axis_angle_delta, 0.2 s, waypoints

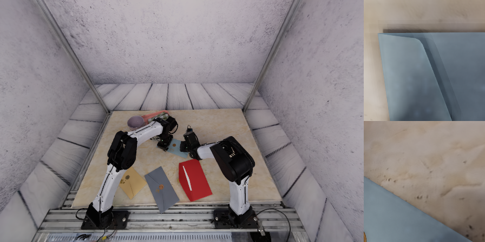R 410 -69 16, 60 34 -73, 11 -93 -34, 0. L 396 48 15, 2 -1 -100, 93 -37 2, 44. Camera -61 -59 802, 66 0 -75, 0 -100 -1

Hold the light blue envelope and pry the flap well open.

right position: -0.5 -0.3 -0.9; rotation: -0.52 0.86 0.00 1.9
left position: 0.0 0.0 0.0; gripper: 4.0
